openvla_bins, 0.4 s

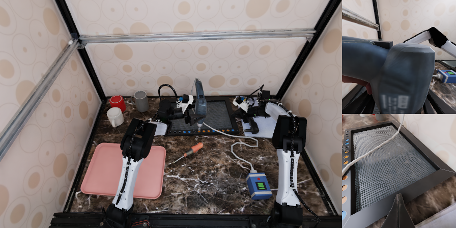R 369 4 1092, -72 14 68, 42 -69 59, 0. L 150 -20 913, 99 -15 -4, 9 78 -62, 76. Camera 877, -3 -65 -76

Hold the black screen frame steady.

128 128 128 128 128 128 0 127 128 128 128 129 127 98
